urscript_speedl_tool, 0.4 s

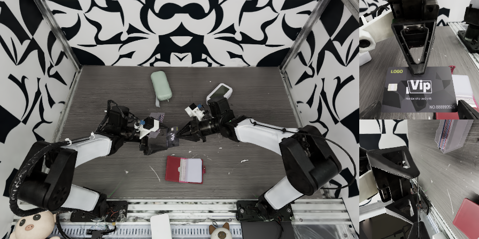R 5 691 343, -92 38 -10, 38 92 2, 0. L -53 703 340, 96 26 4, 4 2 -100, 84. Camera 839, 1 86 51, 100 -1 0

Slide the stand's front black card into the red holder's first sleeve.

speedl(in_tool([0.001, 0.001, -0.009, 0.00, 0.00, 0.00]), a=5) # right
rq_move(205) # right
speedl(in_tool([0.002, 0.000, -0.001, 0.00, 0.00, 0.00]), a=5) # left
rq_move(30) # left
